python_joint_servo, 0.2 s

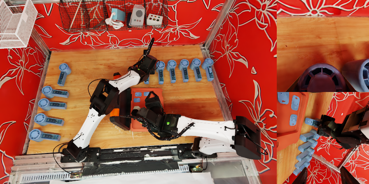R joints 70 75 43 -16 60 -66, 240 -79 178, 93 0 -36, 34 35 87, 54. L joints -41 145 116 -14 -22 -26, 531 -73 52, 76 -17 -62, -13 -98 12, 58. Camera -103 5 888, 47 -1 -88, -3 -100 0
right.servo_j([1.219, 1.303, 0.754, -0.284, 1.054, -1.159])
right.gripper.move(0.054)
left.servo_j([-0.714, 2.524, 2.024, -0.236, -0.380, -0.458])
left.gripper.move(0.058)

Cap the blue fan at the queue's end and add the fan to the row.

left.servo_j([-0.715, 2.529, 2.017, -0.226, -0.381, -0.460])
left.gripper.move(0.018)
